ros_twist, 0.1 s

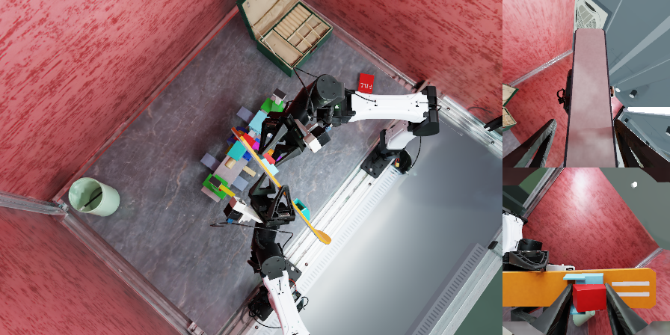R 243 77 492, -11 98 18, 70 -5 71, 42. L 200 100 429, 39 -71 59, -67 22 71, 77. Camera 149 255 1323, 13 -16 -98, -77 -64 0

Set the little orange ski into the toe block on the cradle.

right_twist: {linear: {x: 0.000, y: 0.000, z: 0.000}, angular: {x: 0.00, y: 0.00, z: 0.00}}
right_gripper: {position: 0.000}
left_twist: {linear: {x: -0.005, y: -0.002, z: 0.002}, angular: {x: 0.00, y: 0.00, z: 0.00}}
left_gripper: {position: 0.078}
